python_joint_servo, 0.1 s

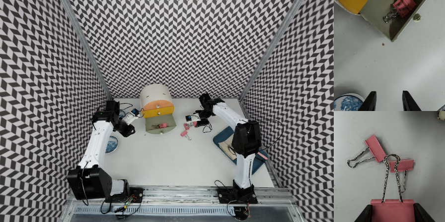R joints 18 119 102 -60 -16 -85, 417 -122 102, 10 33 -94, 96 22 18, 49. L joints 4 79 78 -70 17 41, 296 278 207, 31 -28 -91, -64 -77 1, 31. Camera -103 64 880, 63 1 -78, 1 -100 -1
right.servo_j([0.314, 2.073, 1.779, -1.047, -0.285, -1.484])
right.gripper.move(0.049)
left.servo_j([0.075, 1.377, 1.353, -1.217, 0.303, 0.724])
left.gripper.move(0.031)

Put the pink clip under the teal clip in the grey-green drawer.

right.servo_j([0.417, 2.026, 1.815, -0.949, -0.172, -1.353])
right.gripper.move(0.036)
left.gripper.move(0.032)
